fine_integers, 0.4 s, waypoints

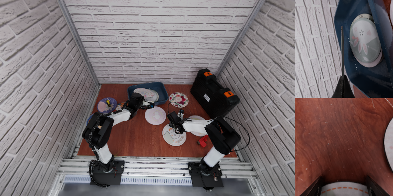R 314 -176 14, 53 -19 -83, -34 -94 0, 70. L 460 105 159, 87 -26 -42, -40 14 -91, 2. Camera -127 59 886, 63 1 -78, 2 -100 1
31381,-17570,1398,28658,-5106,8796,6994,46040,10508,15948,-12975,17909,-11232,186

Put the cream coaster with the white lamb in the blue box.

24397,-16107,692,29275,-4437,6660,7000,51319,7939,10847,-13592,20303,-10114,0
